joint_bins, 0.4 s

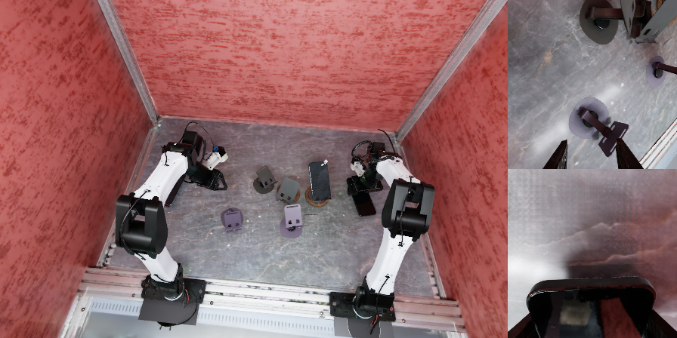R joints -6 125 92 -55 -2 -20, 419 -347 13, 5 0 -100, 25 -97 1, 72. L joints -4 98 78 -63 32 17, 327 190 137, 7 -53 -85, -42 -79 45, 40. Camera -119 45 961, 54 3 -84, 8 -100 1

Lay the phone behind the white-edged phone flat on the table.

128 128 129 127 129 127 255 128 128 128 128 128 128 107
